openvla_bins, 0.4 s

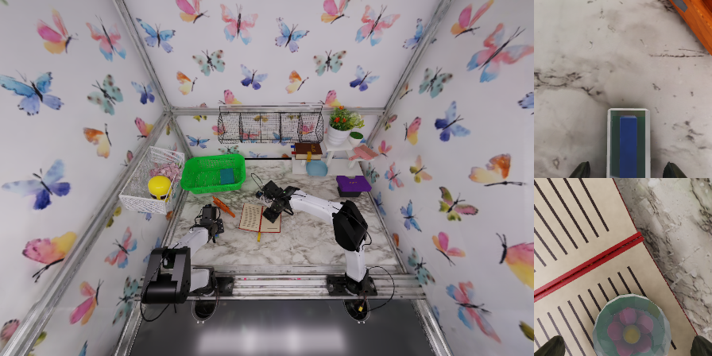R 28 170 899, -21 39 90, 57 -69 44, 81. L -269 254 910, -13 19 97, 97 -20 17, 49. Camera 888, 0 -64 -77

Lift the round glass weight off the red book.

127 132 134 126 128 127 214 128 128 128 128 128 128 133
